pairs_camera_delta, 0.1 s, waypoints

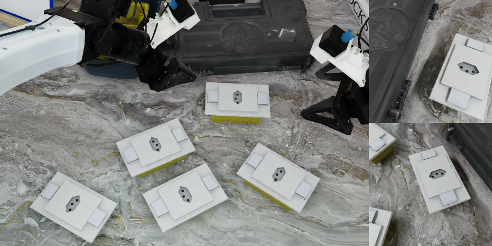R 219 -49 723, -70 8 71, 42 -76 50, 85. L -4 -114 802, 76 13 64, 32 78 -54, 76. Camera 746, 1 -54 -84

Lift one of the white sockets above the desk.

R: position x=-1 y=+0 z=+0 rotation rx=-0.9 ry=+0.1 rz=+0.0 grip=+1 | L: position x=+15 y=+18 z=+11 rotation rx=+1.1 ry=+7.9 rz=+7.2 grip=+8
